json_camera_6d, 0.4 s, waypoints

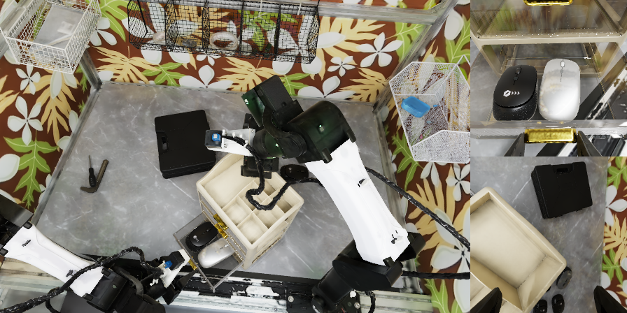R 26 -15 638, -35 9 93, 7 -99 12, 80. L -127 293 779, 66 -23 71, 64 67 -38, 48. Camera 887, 3 -52 -86
{"right": {"position": [0.026, -0.015, 0.638], "rotation": [-0.935, -0.104, -0.340, 0.066, -0.990, 0.121], "gripper": 0.080}, "left": {"position": [-0.127, 0.293, 0.779], "rotation": [0.391, -0.709, -0.588, 0.638, 0.668, -0.382], "gripper": 0.048}}

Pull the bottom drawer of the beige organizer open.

{"right": {"position": [0.026, -0.015, 0.637], "rotation": [-0.934, -0.104, -0.341, 0.066, -0.990, 0.120], "gripper": 0.080}, "left": {"position": [-0.143, 0.302, 0.777], "rotation": [0.420, -0.714, -0.560, 0.640, 0.670, -0.376], "gripper": 0.042}}
